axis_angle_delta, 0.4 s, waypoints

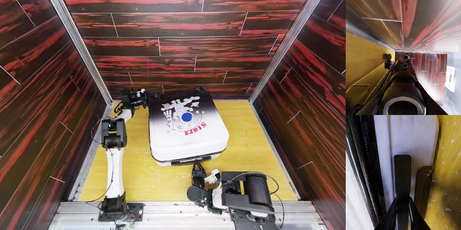R 211 -65 69, 100 -1 -9, -9 -1 -100, 23. L 624 186 160, 40 -92 -4, 6 -2 100, 54. Camera -46 58 797, 63 0 -78, 0 -100 -1

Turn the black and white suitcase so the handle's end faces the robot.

right position: 0.3 3.8 0.0; rotation: -0.01 0.19 0.98 5.1; gripper: 0.0
left position: 3.5 -1.9 -0.1; rotation: 0.02 -0.20 0.98 5.5; gripper: 1.5
